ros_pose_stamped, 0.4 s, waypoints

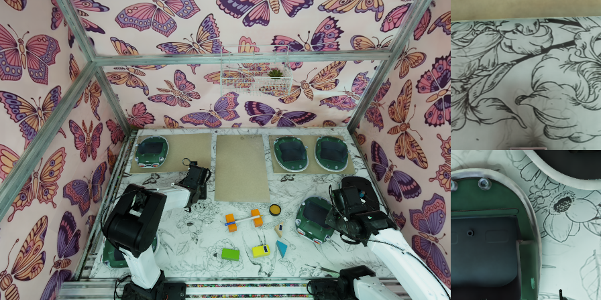R 201 -316 101, 41 -22 -88, -57 -82 -6, 44. L 385 205 18, 59 9 -80, 4 -100 -8, 22. Camera -116 61 883, 63 1 -77, -1 -100 -2
right_pose: {position: {x: 0.2012, y: -0.3156, z: 0.1009}, orientation: {x: 0.924, y: -0.299, z: 0.237, w: 0.042}}
right_gripper: {position: 0.0441}
left_pose: {position: {x: 0.3848, y: 0.2051, z: 0.0185}, orientation: {x: -0.950, y: -0.009, z: -0.309, w: 0.044}}
left_gripper: {position: 0.0223}

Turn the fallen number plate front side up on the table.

right_pose: {position: {x: 0.2014, y: -0.3158, z: 0.1010}, orientation: {x: 0.924, y: -0.299, z: 0.237, w: 0.042}}
right_gripper: {position: 0.0443}
left_pose: {position: {x: 0.3838, y: 0.1986, z: 0.0358}, orientation: {x: -0.861, y: -0.072, z: -0.502, w: 0.044}}
left_gripper: {position: 0.0000}
